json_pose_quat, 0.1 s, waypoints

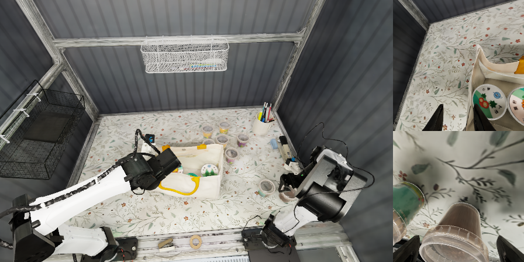R 162 -441 58, -6 23 -97, -6 -97 -23, 85. L 255 160 231, 74 33 -59, 12 -92 -37, 36. Camera -115 -22 825, 64 -4 -76, -7 -100 -1
{"right": {"position": [0.162, -0.441, 0.058], "rotation": [0.117, -0.992, 0.027, 0.034], "gripper": 0.085}, "left": {"position": [0.255, 0.160, 0.231], "rotation": [0.197, -0.891, 0.025, -0.408], "gripper": 0.036}}

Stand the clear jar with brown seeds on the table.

{"right": {"position": [0.165, -0.452, 0.066], "rotation": [0.083, -0.996, 0.021, 0.021], "gripper": 0.086}, "left": {"position": [0.255, 0.159, 0.231], "rotation": [0.193, -0.892, 0.025, -0.408]}}
